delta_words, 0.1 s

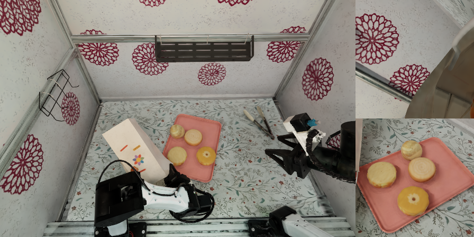R 271 453 277, -55 52 65, 74 -5 67, 56. L -33 729 344, -26 16 95, -71 64 -30, 4. Camera 881, 0 77 64, 100 1 0

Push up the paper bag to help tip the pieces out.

R right 0 L left 8 up 14 near 1 tipaway 2 cw 1 tipleft 7 close 4
